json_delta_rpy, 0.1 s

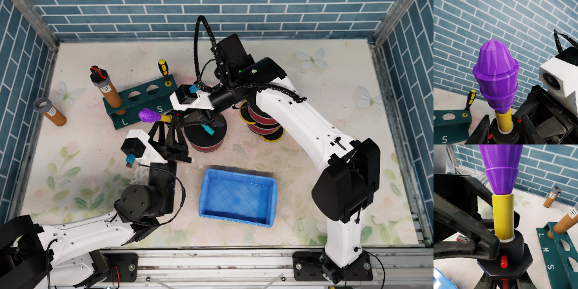R 316 78 233, -28 86 -43, 92 36 12, 20. L 297 99 269, 97 -7 22, -15 -90 40, 37. Camera 10 -12 845, 37 1 -93, 0 -100 -1

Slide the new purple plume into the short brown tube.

{"right": {"position": {"x": -0.3, "y": 0.5, "z": 0.7}, "rotation": {"roll": 0.2, "pitch": 0.0, "yaw": 0.1}, "grip": 0.09}, "left": {"position": {"x": -8.2, "y": -0.4, "z": -0.1}, "rotation": {"roll": 0.5, "pitch": 0.3, "yaw": -0.1}, "grip": 0.40}}
